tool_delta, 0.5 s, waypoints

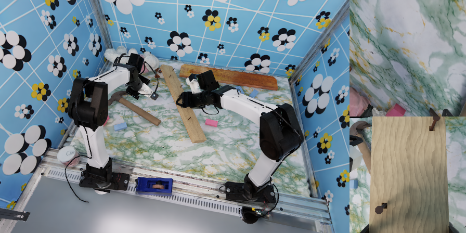R 58 711 536, -58 73 35, 81 50 31, 65. L -153 761 649, 11 92 38, -52 38 -76, 62. Camera 851, 2 84 54, 100 -2 0

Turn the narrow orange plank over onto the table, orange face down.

R486498534462497479487 L485581508455490507499
